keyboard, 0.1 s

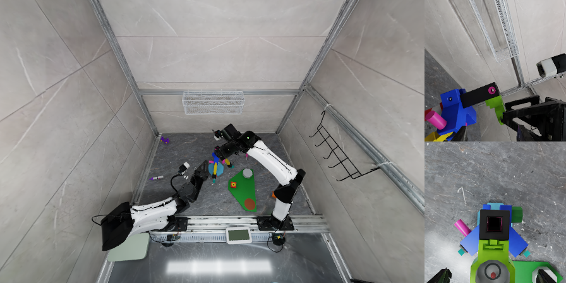R 64 621 445, -32 87 38, 77 1 64, 78. L -42 636 374, 31 -10 94, 34 -92 -21, 43. Camera 910, 0 76 65, 100 0 0

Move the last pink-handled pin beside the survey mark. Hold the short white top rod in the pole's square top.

R> d10 r4 s1 e1 L> a12 f8 w1 k3 q2 j2 x11
